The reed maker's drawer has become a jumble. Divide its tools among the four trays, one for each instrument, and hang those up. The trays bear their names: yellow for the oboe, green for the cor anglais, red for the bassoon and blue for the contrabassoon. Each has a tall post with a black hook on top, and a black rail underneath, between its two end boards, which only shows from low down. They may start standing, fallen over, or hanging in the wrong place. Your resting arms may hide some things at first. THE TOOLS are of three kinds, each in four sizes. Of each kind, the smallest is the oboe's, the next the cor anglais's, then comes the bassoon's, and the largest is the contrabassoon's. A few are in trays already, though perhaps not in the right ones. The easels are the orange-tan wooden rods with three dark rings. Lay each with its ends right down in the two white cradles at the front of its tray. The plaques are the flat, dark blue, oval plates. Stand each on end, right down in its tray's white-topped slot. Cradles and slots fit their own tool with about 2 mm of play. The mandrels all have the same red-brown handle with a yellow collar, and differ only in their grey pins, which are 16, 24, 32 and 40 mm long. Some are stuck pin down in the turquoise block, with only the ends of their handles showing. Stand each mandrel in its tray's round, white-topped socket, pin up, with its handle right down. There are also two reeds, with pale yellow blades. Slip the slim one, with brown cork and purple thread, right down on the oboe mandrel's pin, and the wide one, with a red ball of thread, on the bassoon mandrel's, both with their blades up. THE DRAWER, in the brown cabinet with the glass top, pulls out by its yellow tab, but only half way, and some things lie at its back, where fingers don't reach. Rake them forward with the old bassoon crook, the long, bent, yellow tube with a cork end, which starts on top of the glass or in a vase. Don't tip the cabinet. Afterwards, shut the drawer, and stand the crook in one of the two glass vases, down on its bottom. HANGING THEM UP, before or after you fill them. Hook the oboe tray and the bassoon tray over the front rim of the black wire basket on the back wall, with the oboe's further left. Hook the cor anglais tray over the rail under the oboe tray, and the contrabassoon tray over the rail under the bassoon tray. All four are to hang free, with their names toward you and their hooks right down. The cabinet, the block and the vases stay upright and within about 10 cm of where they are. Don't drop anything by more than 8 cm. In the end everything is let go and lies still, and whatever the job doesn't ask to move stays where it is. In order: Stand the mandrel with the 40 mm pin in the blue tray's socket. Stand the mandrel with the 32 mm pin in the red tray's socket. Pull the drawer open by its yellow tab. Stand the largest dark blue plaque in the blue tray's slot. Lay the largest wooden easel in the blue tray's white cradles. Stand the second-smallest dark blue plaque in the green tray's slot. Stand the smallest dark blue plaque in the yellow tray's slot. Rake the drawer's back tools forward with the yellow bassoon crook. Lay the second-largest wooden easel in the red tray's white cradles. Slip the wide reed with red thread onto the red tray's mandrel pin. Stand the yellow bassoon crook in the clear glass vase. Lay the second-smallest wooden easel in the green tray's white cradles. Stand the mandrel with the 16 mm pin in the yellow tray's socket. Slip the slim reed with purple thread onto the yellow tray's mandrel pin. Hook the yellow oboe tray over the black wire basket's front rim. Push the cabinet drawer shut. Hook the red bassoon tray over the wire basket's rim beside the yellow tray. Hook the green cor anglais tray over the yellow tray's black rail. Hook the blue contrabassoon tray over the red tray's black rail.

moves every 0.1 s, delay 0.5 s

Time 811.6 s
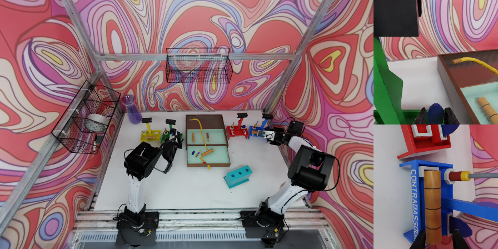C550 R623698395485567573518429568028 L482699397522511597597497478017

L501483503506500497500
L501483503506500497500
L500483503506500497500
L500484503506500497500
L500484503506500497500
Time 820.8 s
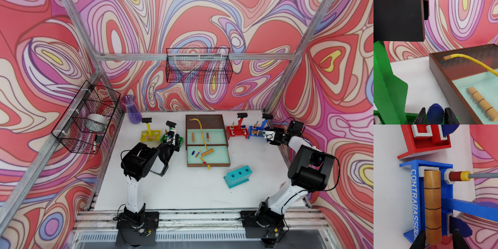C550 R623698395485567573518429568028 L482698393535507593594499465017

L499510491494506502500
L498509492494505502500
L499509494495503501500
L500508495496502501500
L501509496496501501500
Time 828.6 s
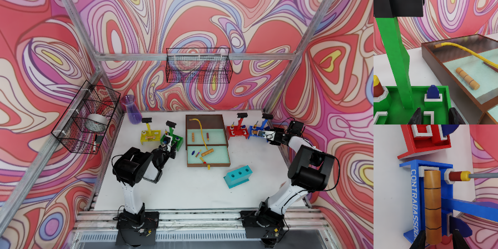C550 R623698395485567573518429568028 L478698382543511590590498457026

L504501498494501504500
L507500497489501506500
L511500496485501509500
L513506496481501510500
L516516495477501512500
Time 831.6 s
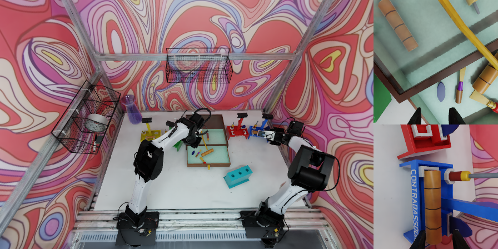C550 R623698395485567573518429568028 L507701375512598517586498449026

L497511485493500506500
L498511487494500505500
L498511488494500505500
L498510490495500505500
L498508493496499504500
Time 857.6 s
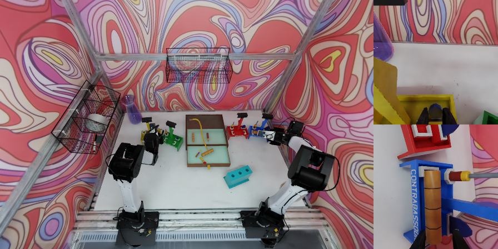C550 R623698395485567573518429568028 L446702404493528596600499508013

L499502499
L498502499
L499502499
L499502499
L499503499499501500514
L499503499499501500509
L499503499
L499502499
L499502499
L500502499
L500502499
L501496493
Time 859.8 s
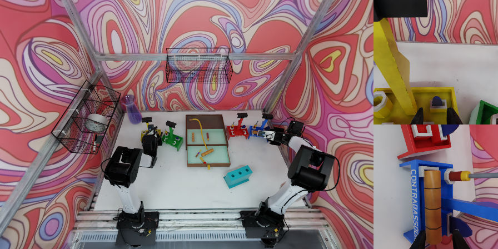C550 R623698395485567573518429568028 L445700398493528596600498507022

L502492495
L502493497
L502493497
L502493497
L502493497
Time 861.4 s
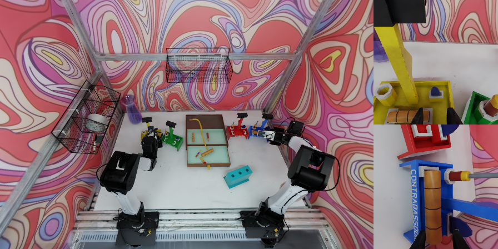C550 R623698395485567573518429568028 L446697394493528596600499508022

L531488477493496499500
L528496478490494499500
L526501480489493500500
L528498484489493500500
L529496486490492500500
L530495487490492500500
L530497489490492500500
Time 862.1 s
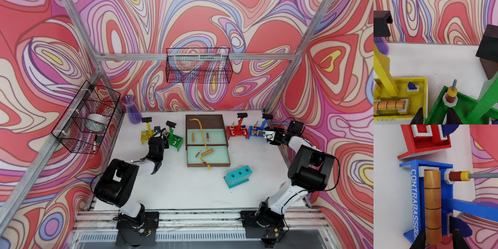C550 R623698395485567573518429568028 L462691385496533594600497506022

L531502491489491501500
L530507493488491502500
L532515495487492503500
L531518495487492504500
L531517496488492504500
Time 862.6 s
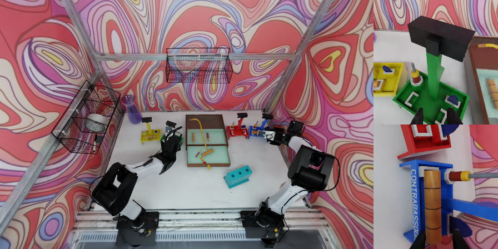C550 R623698395485567573518429568028 L478687380494541591600495508022

L532518498488492503500
L531519499488492503500
L530521499489493503500
L529525499489493504500
L529527498489494504500
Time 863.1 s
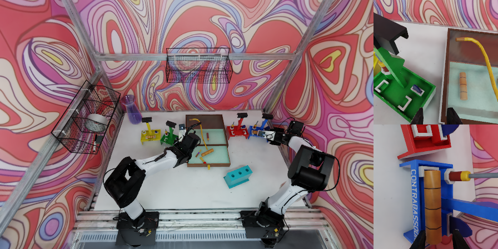C550 R623698395485567573518429568028 L495686379491551586599495513022

L527526499489494503500
L516522498491495504500
L511522498492496504500
L510522497492497504500
L512522498493498503500
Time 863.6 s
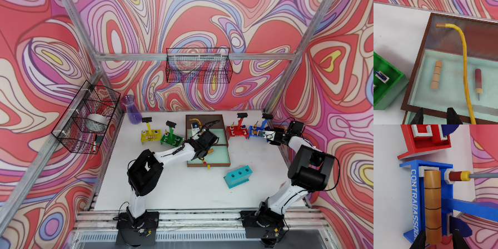C550 R623698395485567573518429568028 L514690380488560579598494519022

L512522497493499503500
L509521497494499503500
L507519498494499503500
L506518499495499503500
L506519499495499503500
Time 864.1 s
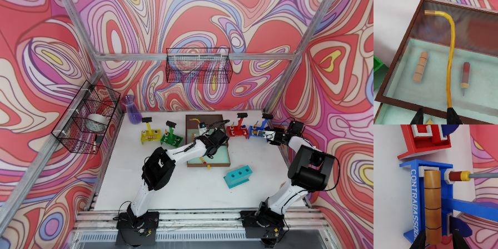C550 R623698395485567573518429568028 L522693380486565575597494523022

L506519498495499503500
L506519498495499504500
L503517498495500504500
L500516498495500504500
L498515498496500504500
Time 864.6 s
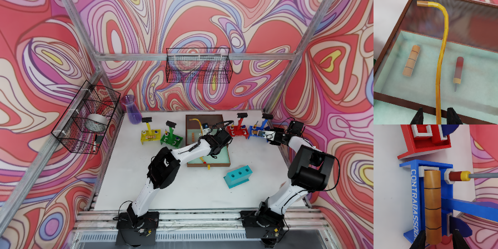C550 R623698395485567573518429568028 L525695380486566573597493524022

L498514499496500504500
L498513499497500504500
L498514499497500504500
L498513499497500503500
L499509500498500502500
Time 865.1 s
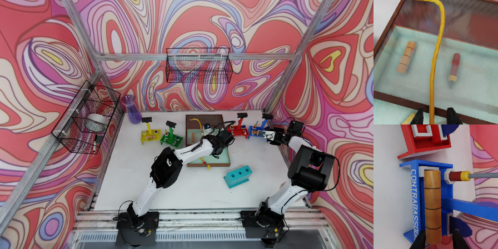C550 R623698395485567573518429568028 L527696379486568572597494525022

L499503500
hold
L500498501
L500498501
L500498501
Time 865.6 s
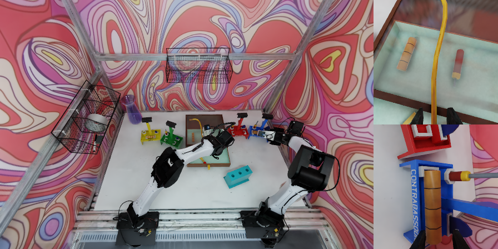C550 R623698395485567573518429568028 L526700379484569570597498525022

L500498501
L500498501
L500498501
hold
L498504506
L497508510
L497511512500501501500
L495514514
L494517512
L496515509
L497514507
L497515507
L496517508
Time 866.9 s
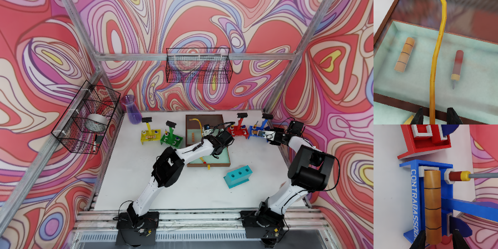C550 R623698395485567573518429568028 L526701382484569571597496525022

L495518509
L495515507
L496513504
L497511502
L497511501
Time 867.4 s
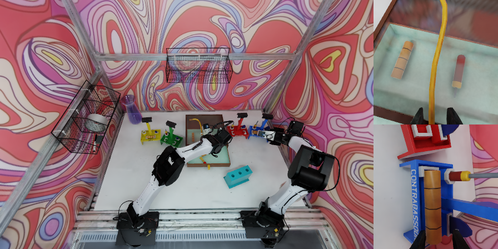C550 R623698395485567573518429568028 L526703384485569571597496525022

L497511501
L497511501
L497510500
L497508500
L498504500
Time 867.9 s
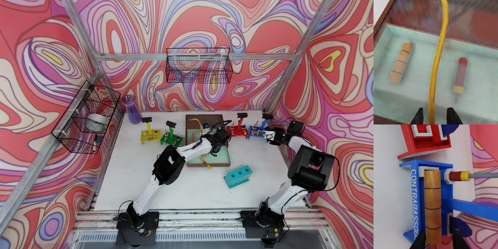C550 R623698395485567573518429568028 L526704385485569571597496525022

hold
hold
L500499500501500500478
L500499500501500500478
L500499500500500500493
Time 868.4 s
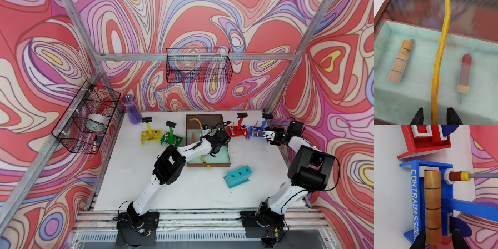C550 R623698395485567573518429568028 L525706385484569570597498524022

L499499499500500500495
L500499499500500500495
L499499499500500500495
hold
hold
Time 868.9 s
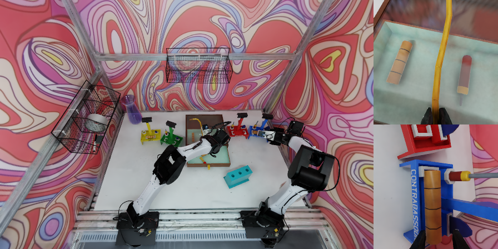C550 R623698395485567573518429568028 L525706386484569571597498524006

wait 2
L500494498
L500488498
L500474498
L500460498
L501461499
L502467501502500498494
L500477500
L502479501503499498495
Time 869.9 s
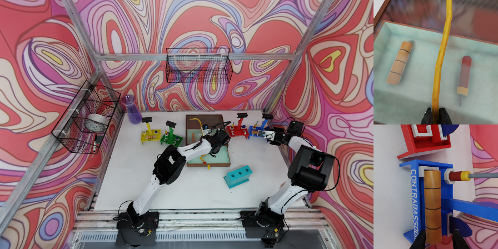C550 R623698395485567573518429568028 L524706385483569570597499524006

L503477503504499497495
L504477503504499496495
L504479503504499496495
L502484502503499497495
L501489501503500498495
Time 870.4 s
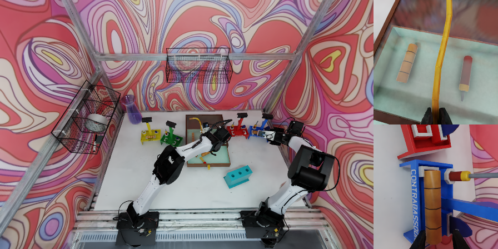C550 R623698395485567573518429568028 L524702384482571568597502524006

L501494501
L500498501
L500502501
L499504501
L499504500
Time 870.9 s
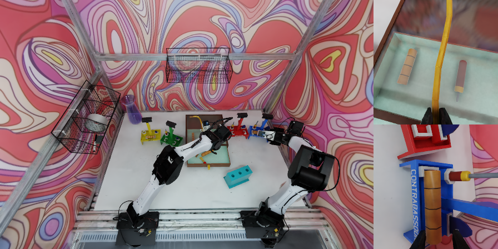C550 R623698395485567573518429568028 L525697385484570570597499524006

L499504500
L499503500
hold
hold
hold
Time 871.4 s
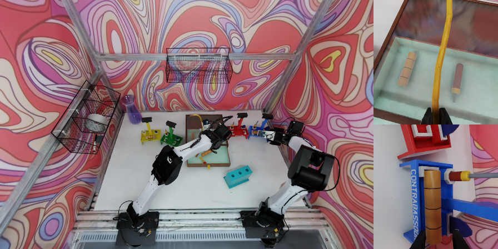C550 R623698395485567573518429568028 L525696386484569571597498524006

hold
hold
R487499492497496499507 L495497487499501500494
R474498484493493498507 L490493474498501500495
R463497477490490498500 L486488464497502500495
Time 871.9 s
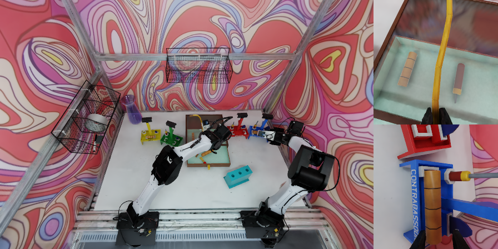C550 R623698395485567573518429568028 L525696386484569571597498524006

R469496480492492498500 L495483473499502497495
R469498478491492497500 L495483472499502497495
R466502477489492497500 L491489469497502498495
R458502475486491496500 L486494462496503499495
R454500475486491495500 L485492459495504498495
R456499476486492495500 L485489458495504498494
R459497478487493494500 L486489459494504497495
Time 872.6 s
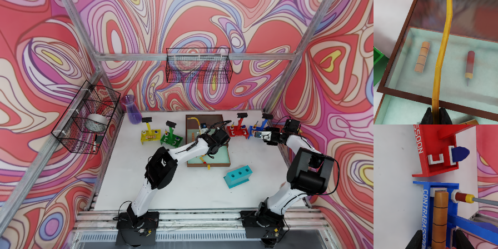C550 R613695391479571567510433574035 L520692376485570570598499522006

R461495481488494493500 L484492459493504498495
R461494483489494493500 L482496458491504498495
R461493484489495493500 L480497458491505499495
R476494487492498495500 L487500469492504499495
R476496488492499494500 L485501470491504499495
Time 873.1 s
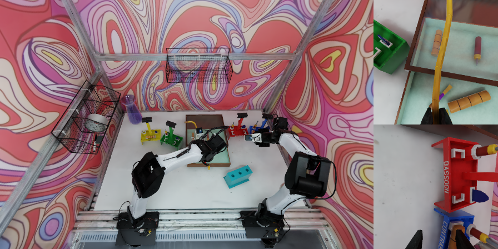C550 R594697384473581552496445584035 L512687362488571569598499518006

R473498488491498494500 L482502468490504499495
R464497488490497493500 L476502462489505500495
R473499491492498494500 L484501469491505500495
R475505490490499493500 L482501471491505500495
R474509488488498492500 L479505470489506500495
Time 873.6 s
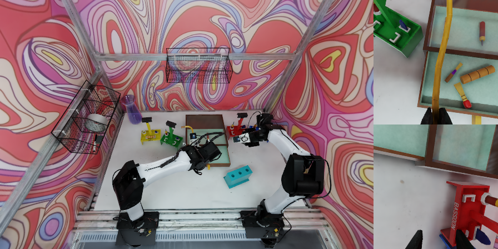C550 R579695380474588540485455588035 L505682350493574567599497513006

R466508489488497491500 L471506465487507501495
R474507490490498493500 L480504472489506500495
R476508489490499492500 L478504474489507500495
R475510489489498490500 L475509474488508501495
R468511490489497489500 L467511469486509502495
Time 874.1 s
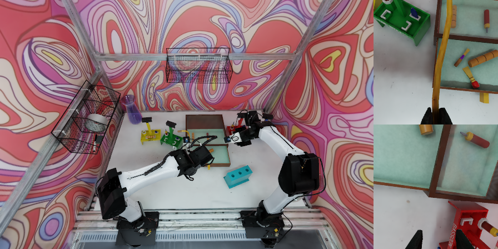C550 R563694377478592531475464590035 L495681339498579561600496509006

R461515486488495488500 L463510470486509501495
R465518484488496487500 L464511470486510501495
R471519485488497487500 L466514472486510501495
R483515488491499489500 L477513477487509502495
R490516488492500489500 L490511484490508502495
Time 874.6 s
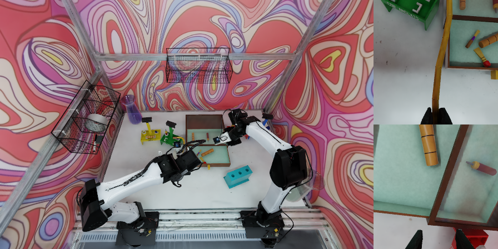C550 R550695376483596522466473590035 L485680331504583555600493504006

R494516488493500490500 L499509489491506502495
R493516490493499490500 L502509491493505502495
R493516490494498491500 L501508493494503502495
R495514491494499492500 L501507494494503502495
R498512492495499493500 L501507494494502501495
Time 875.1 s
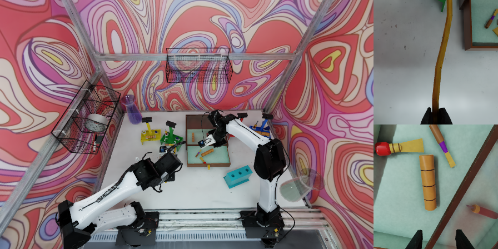C550 R536700373491599512458485589035 L473680324509587548600491498006

R498510493495499493500 L501506495495502501495
R499510493496499493500 L501504497497501501495
R498510492496499493500 L501502498
R499511491496499494500
R501509493496499494500
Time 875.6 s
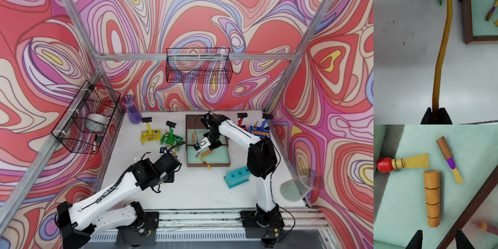C550 R531705372497600508455492589035 L473682323509589544600492495006

R503507494496500495500
R504505495497500495500
R504505494497500496500
R504505494497500496500
R504505494497500496500
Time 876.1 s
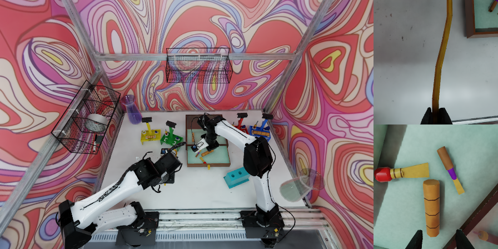C550 R529707371500600506454495589035 L473683322509591542600493494006

R503504495497499496500
R502503496498499497500
R501501498
hold
hold
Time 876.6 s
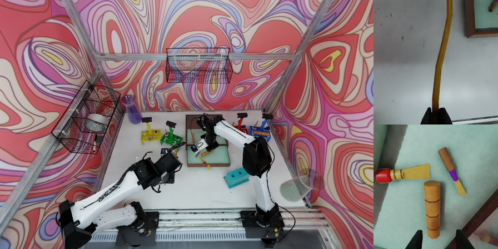C550 R529707371501600505454496589035 L473683322509591542600493494006

hold
hold
R500507501
R500513501
R500517501
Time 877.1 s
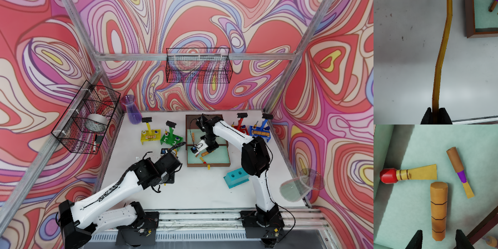C550 R530708369504600503454499589035 L473683322509591542600493494006

R500519500
R499518501
R499516502
R499515502
R500515501
R500516501
R500513501
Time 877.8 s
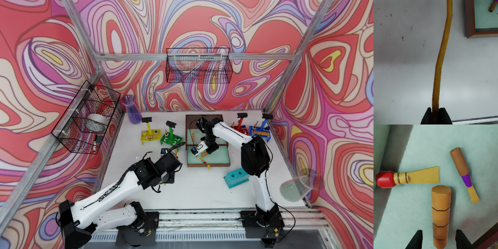C550 R530712369505600503454500589035 L473683322508591542600493495006

R500510501
R500507501
R500506500
R501506500
R501506500
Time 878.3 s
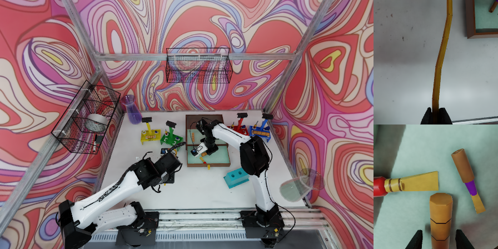C550 R530715369504600503454500589035 L473683322508590542600493495006

R501505499
R500503500
hold
hold
R500500500500500499478
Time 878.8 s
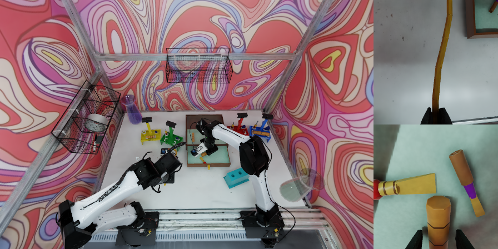C550 R530716370504600503454499589035 L473683322508590542600493495006

R500500500500500499478
R500500500500500500488
R500499500500500500495
R500499500500500500495
R500499500500500500495
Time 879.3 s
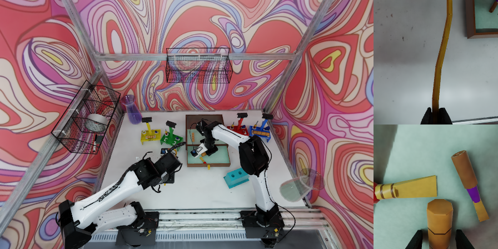C550 R530717369504600503454499589022 L473683322508590542600493495006

R500499500500500500505
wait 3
R500495500
R500491500
R500475500
R500460500
R516453506505503502500
R534453510509507505500
R545458509511509506500
R548457515515510508500
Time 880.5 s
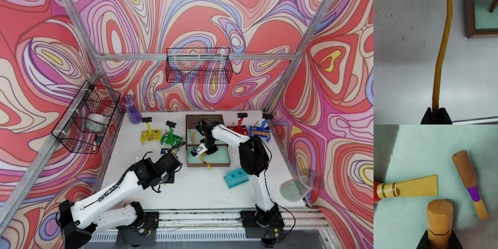C550 R530714370504600503454499589018 L473683322508590542600493495006

R536462518516508509500
R532469518516507509500
R532474519517507510500
R528477517516506509500
R531477520518507510500
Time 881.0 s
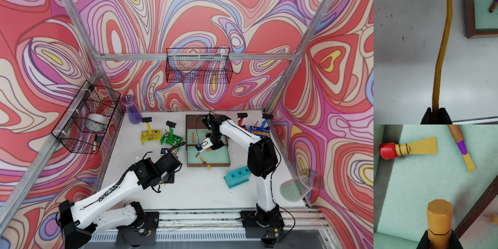C550 R541702372501600510462492592018 L473683322508590542600493495006

R530477523519507511500
R525480520517506511500
R527481523519506511500
R527482526520506512500
R523483524519505511500
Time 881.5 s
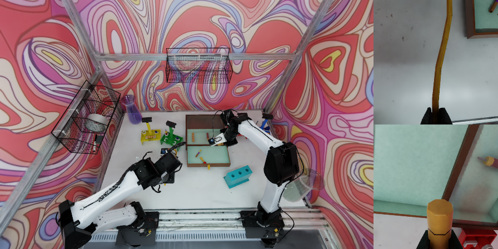C550 R558696377497597525475475593018 L473683322508590542600493495006

R524483530520506511500
R524484533522505511500
R522485532521505510500
R523485536521505510500
R520484539521505510500
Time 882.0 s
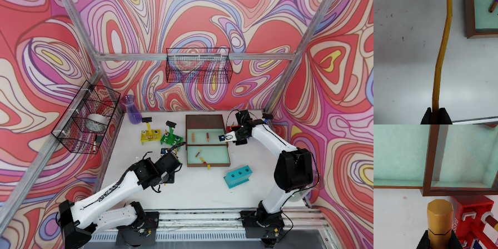C550 R571696382493592538487462592018 L473683322508590542600493495006

R518486538521504509500
R513491531516503508500
R503498526512501506500
R496499523509500505500
R493500521508499504500
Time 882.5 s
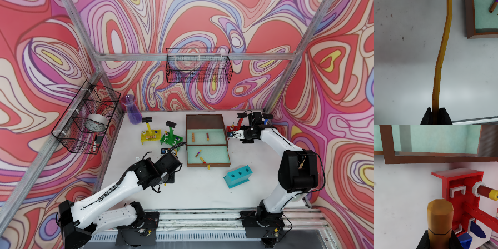C550 R582697392490584553500447585018 L473683322508590542600493495006

R494499519507500504500
R495495517507500503500
R494492516507500503500
R494491516508499503500
R494491517508499503500
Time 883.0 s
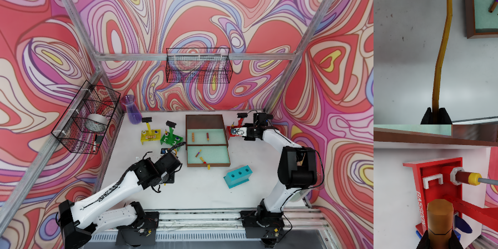C550 R586701399489580560505440580018 L473683322508590542600493495006

R494491517508500503500
R494490516507500503500
R494488515507499503500
R495486514507499503500
R495485513507499503500
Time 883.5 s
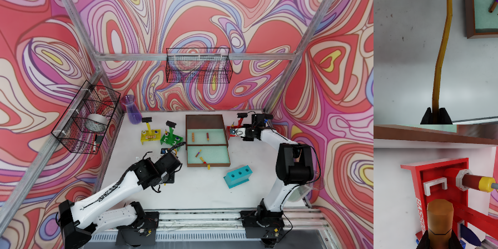C550 R586704401489579560505440580019 L473683322508590542600493495006

R495485512507499503500
R495485511507499503500
R495485511507499503500
R495486510506500503500
R496489507505500502500
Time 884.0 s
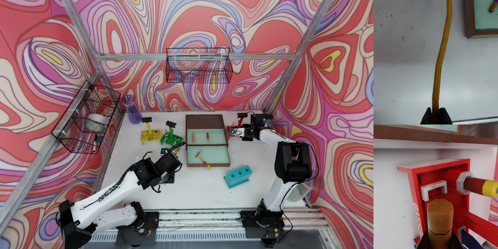C550 R585705402489579560505440580019 L473683322508590542600493495006

R498493504503500501500
R499496501
R500497500
R500498499
R500498499
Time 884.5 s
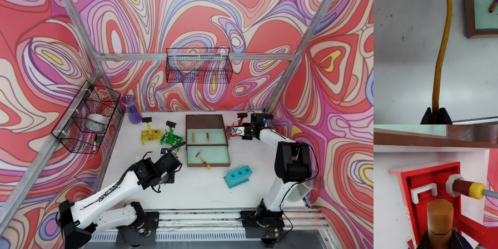C550 R584702405487576564506437577019 L473683322508590542600493495006

R501498499
R501498499
R501498499
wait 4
R502502500
R503506500499501499500
R503507500
R503510500
R503512500
R503515500
R503518500
R503519499
R503520498
R503520497497501499500
R503520497497501499500
R503520497497501499500
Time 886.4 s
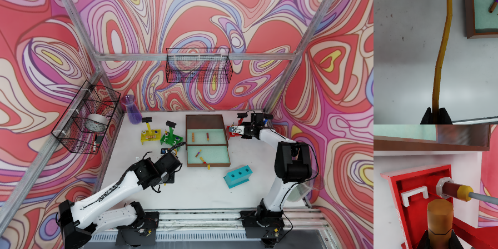C550 R584701406486574565506435575019 L473683322508590542600493495006

R503520497496501499500
R503518497497501499500
R503513498
R503506499
R502500501
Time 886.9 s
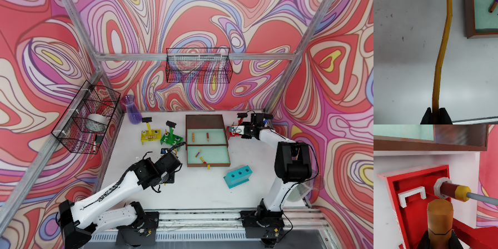C550 R584702406486574566506434575019 L473683322508590542600493495006

hold
hold
R503501500
R505501500
R507501500
